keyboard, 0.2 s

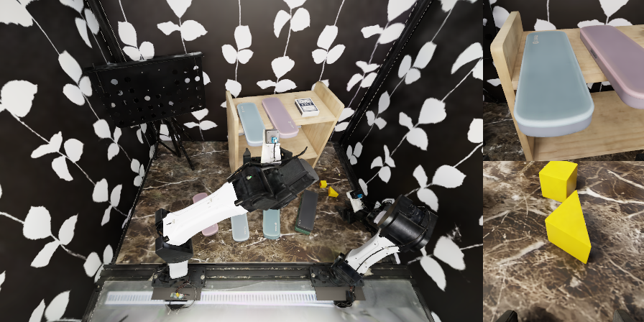R 504 870 440, -35 54 77, 91 2 41, 63. L 72 434 393, -8 22 97, 100 0 8, 88. Camera 887, 1 77 64, 100 -1 0

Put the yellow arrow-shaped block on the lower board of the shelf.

R> x1
